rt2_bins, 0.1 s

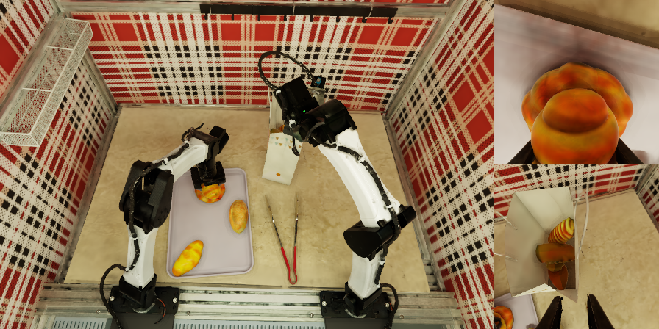R 395 -141 350, 67 -20 -72, -29 -96 0, 22. L 365 145 45, -2 2 -100, 31 -95 -3, 56. Camera -125 15 970, 53 0 -85, 2 -100 1

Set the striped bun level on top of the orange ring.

0 128 128 128 128 128 128 194 128 128 128 129 129 127 118
